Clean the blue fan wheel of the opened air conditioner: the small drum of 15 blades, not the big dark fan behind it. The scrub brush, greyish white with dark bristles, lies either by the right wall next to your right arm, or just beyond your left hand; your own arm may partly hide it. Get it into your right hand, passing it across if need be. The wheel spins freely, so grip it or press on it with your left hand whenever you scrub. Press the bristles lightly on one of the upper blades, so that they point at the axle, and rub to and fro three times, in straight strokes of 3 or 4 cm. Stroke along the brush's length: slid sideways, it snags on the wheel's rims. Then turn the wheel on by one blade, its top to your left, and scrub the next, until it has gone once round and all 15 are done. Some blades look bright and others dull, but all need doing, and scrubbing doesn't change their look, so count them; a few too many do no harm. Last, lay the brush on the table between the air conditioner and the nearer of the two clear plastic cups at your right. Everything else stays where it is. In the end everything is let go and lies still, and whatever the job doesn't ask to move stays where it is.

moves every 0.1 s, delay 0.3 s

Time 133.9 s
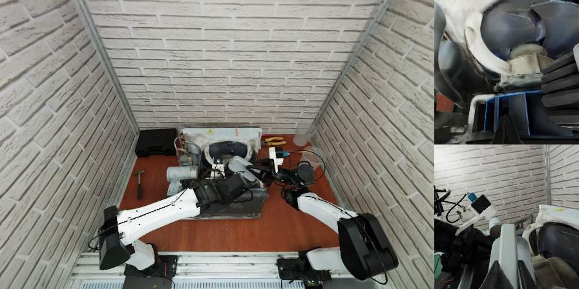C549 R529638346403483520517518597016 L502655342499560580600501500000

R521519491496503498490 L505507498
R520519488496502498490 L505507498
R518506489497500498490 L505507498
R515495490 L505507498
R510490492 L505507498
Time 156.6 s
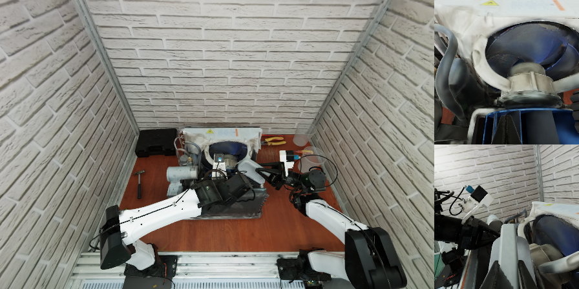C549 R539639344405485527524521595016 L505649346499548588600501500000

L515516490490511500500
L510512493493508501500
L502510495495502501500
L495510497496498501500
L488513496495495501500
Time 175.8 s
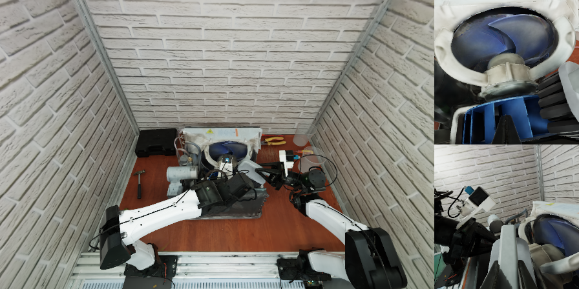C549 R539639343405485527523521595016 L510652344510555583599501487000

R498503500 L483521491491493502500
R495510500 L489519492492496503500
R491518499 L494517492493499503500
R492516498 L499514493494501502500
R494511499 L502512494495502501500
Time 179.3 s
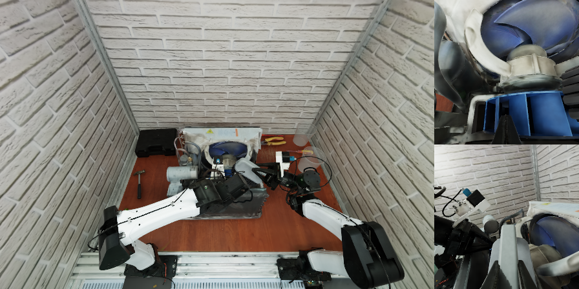C549 R536641345406484529526520595015 L502655342500559580600501500000

R489501503500497499490 L504508498497502501500
R502507500499500499490 L504508497497502501500
R512512497498502498490 L504508498497502501500
R517516494497502498490 L504508498497502501500
R519517492497502498490 L504508497497502501500
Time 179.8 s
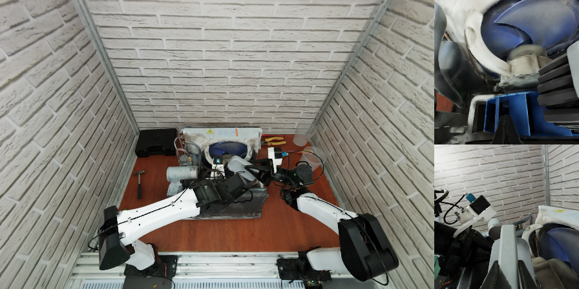C549 R529638346404483522519518596016 L502655342499559580600501500000

R519516490497501498490 L504508498497502501500
R516504490 L504508497497502501500
R512493491498497498490 L504508497497502501500
R508488493499496499490 L504508498497502501500
R502491494499496499490 L503507498498501501500
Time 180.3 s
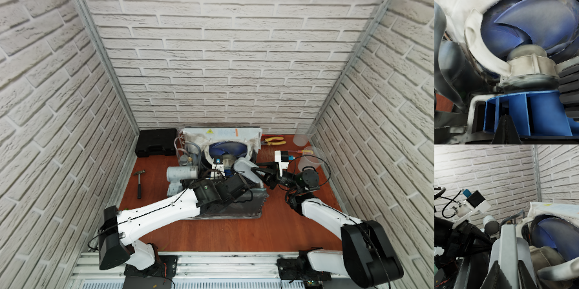C549 R537642345406484530527520594016 L502655342500559580600501500000

R499495496500496499490 L502506499
R498497497500496499490 L500502502502499501500
R498497497501496499490 L499499504504497501500
R498496497501497499490 L497496506506496501500
R498496497502497499490 L496494507507496501500
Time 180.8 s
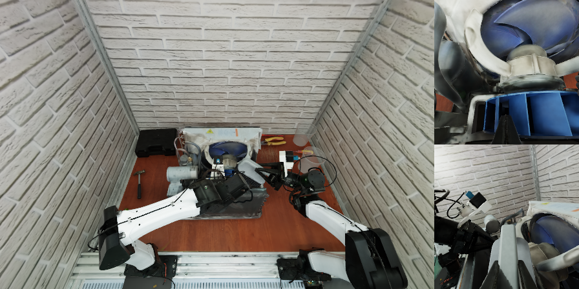C549 R539640344406485530527522594016 L502655342500559580600501500000

R498496497502497499490 L495492509508495501500
R498495497502497500490 L494489510509494500500
R498495497502497500490 L494487512510494500500
R499496498 L493486512510493500500
R499498499 L494487512509494499500
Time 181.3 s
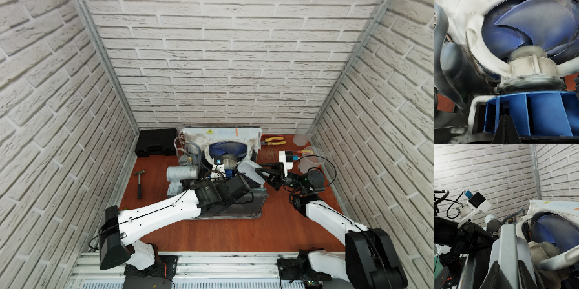C549 R539640344405486529525522594016 L502655342498557582600502501000

L493487511509494499500
L494487510508495499500
R500501502 L493487510508495499500
L493487509507495500500
L493487509507495500500
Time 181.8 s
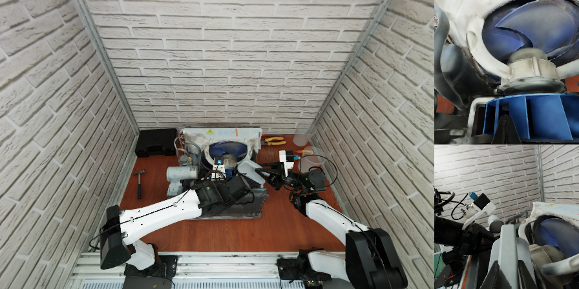C549 R539639343405485527523520595016 L502655343497556583600502502000

L492488509507495500500
L492488508507495500500
L493489506506496500500
L492490505505496501500
L493492504504497501500
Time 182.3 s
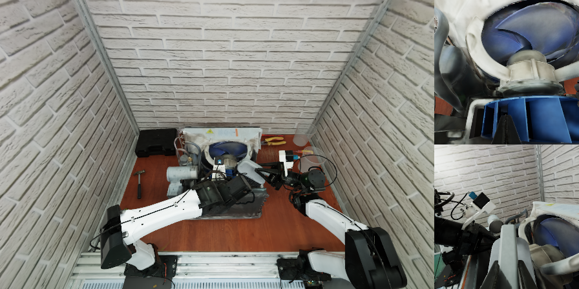C549 R539639343405485527523521595016 L503654344498554584600501502000

L494494502502498501500
L496496501
L498497500
L499497499
L499498499
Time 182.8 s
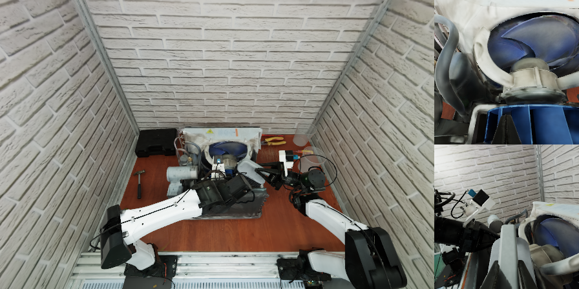C549 R539639343405485527523521595016 L502653345494551586600501506000

L499498499
L500498499
L500498499
L500497499
L500497500
L501497500
L501498500
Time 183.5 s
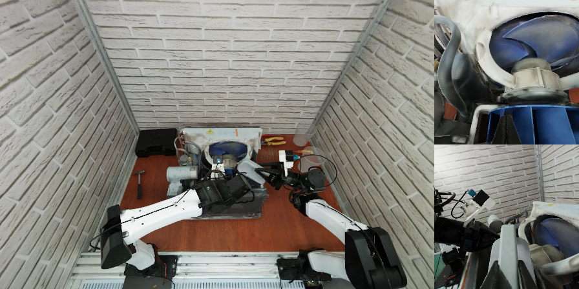C549 R539639343405485527523521595016 L501653345494551586600503506000

L501498500
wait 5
L514493501503506499500
L528487502505512500500
L532485503506514499500
L534493498502516499500
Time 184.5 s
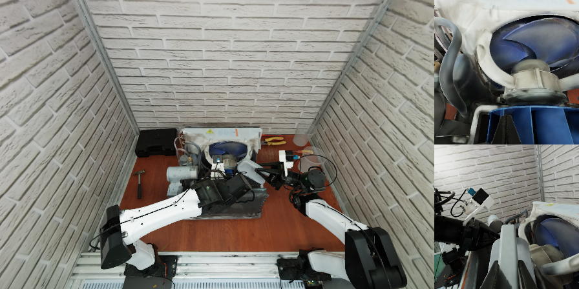C549 R539639343405485527523521595016 L501652345494550586600502505000

L535501493497519499500
L528511488491517499500
L520519485488514500500
L513515488490509499500
L508511491494506500500
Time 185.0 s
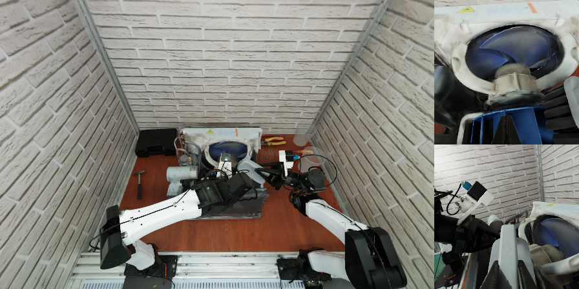C549 R539639343405485527523521595016 L510650345508550586599503489000

L499508494496500500500
L492510496496496500500
L484513495495492500500
L478517494494489501500
R499502500 L477520493492489502500
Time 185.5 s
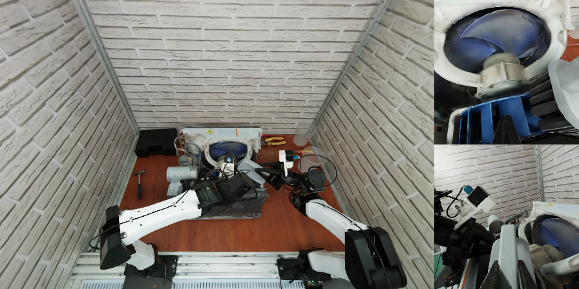C549 R539639343405485527523521595016 L512652343513555582599501484000

R498504500 L477523492491489503500
R495511500 L484521493492493503500
R492518500 L491519493494496503500
R493516498 L497516494495498502500
R495512495 L500514495496499502500
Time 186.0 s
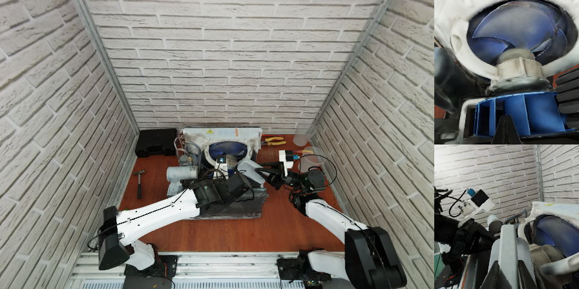C549 R539640344405485527524521595016 L504654343503559581600499496000

R492503497502498500490 L501513495496500501500
R485500499502496500490 L502513496496500501500
R479497501502495500490 L502512496496501502500
R477495502502494500490 L503511496497501501500
R477495502502495500490 L504511497497502501500
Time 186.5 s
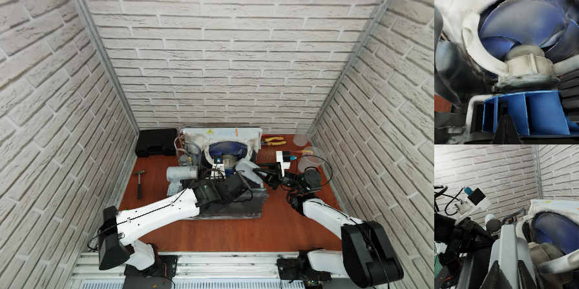C549 R536642345405485527524521595016 L502655342501560580600500499000

R478495503501495500490 L504510497497502502500
R491501499500498499490 L503510498498502502500
R504508497499500499490 L503509498498502502500
R514513494498503498490 L503509498498502502500
R518516490497503498490 L504508498497502501500
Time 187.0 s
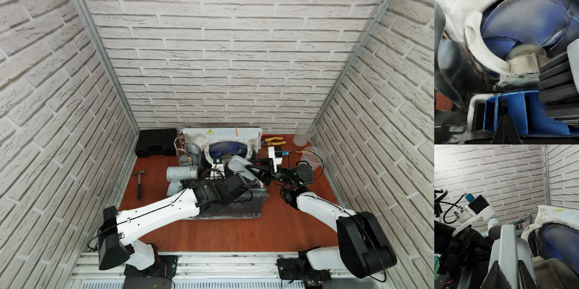C549 R529638347404483521518519597016 L502655342500560580600500500000

R521517487497503498490 L505508498497502500500
R520517486497502498490 L505508498497502500500
R506511489499498498490 L504508498497502500500
R493504492500495499490 L504508498497502500500
R483499494501493499490 L504508498497502500500
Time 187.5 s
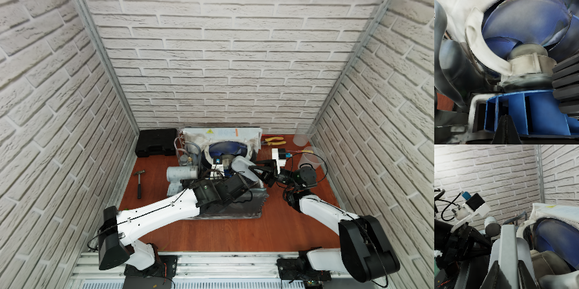C549 R535641347405484528525521595016 L502655342499560580600501500000

R478496497502492499490 L505507498497502500500
R476494499502493500490 L505507498497502500500
R477495500501494500490 L505507498497502500500
R490502498500497499490 L505507498497502500500
R503508495499500499490 L505507498497502500500
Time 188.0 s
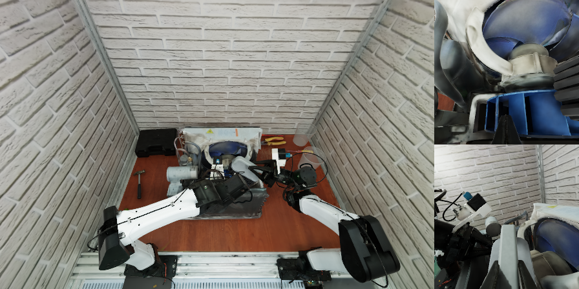C549 R531639347404483524521519596016 L502655342499560580600501500000

R514513493498502498490 L505507498497502500500
R519516491497502498490 L505507498497502500500
R521518488497502498490 L505507498497502500500
R520517485497501498490 L505507498497502500500
R506510487499498498490 L505507498497502500500
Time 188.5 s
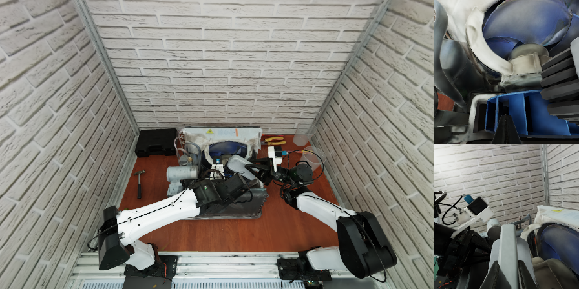C549 R531639347405483525522519596016 L502655342499560580600501500000

R493504490500495499490 L505507498497502500500
R483499494501493499490 L505507497497502500500
R478495497502492499490 L505507498497502500500
R475494499502493499490 L505507498497502500500
R476495500501494499490 L505507498497502500500
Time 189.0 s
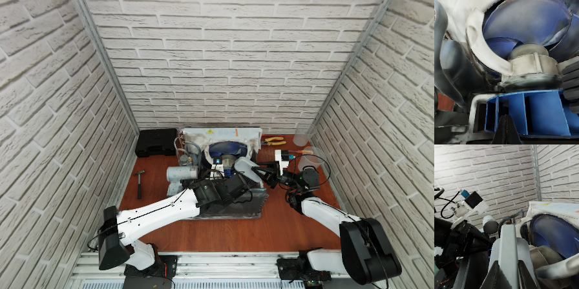C549 R535641346405484528524521595016 L502655342499560580600501500000

R490502498500497499490 L505507498497502500500
R504508497499500499490 L505507498497502500500
R515513494498502499490 L505507498497502500500
R519516491497503499490 L505507497497502500500
R521517487497503498490 L505507498497502500500
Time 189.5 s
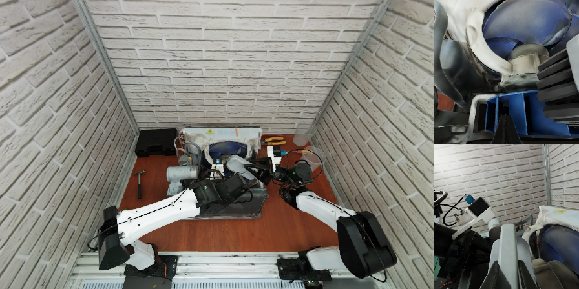C549 R528638347404483521518518597016 L502655342499560580600501500000

R520517484497501498490 L505507498497502500500
R517504485 L505507498497502500500
R514494487498498499490 L505507498497502500500
R509489488499497499490 L505507498497502500500
R504493489500496499490 L504506498498501500500
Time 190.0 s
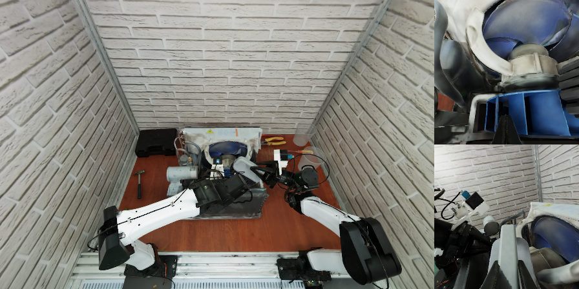C549 R537642346406484529526521594016 L502655342499560580600501500000

R500499491500496499490 L504505499
R499501493499496499490 L502501502502499500500
R499501494500497499490 L500498504504498500500
R499501494500497499490 L499495506505497500500
R499501494500497499490 L498493507506496500500
